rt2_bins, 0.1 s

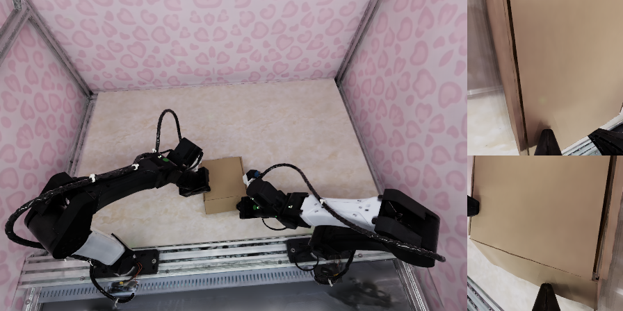R 148 -62 42, 32 57 -75, 17 -82 -55, 0. L 210 41 65, 4 -47 -88, 6 -88 47, 0. Camera -128 -24 857, 50 -3 -86, -7 -100 0

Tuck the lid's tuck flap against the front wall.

0 130 128 126 128 128 128 255 128 128 128 128 128 128 255
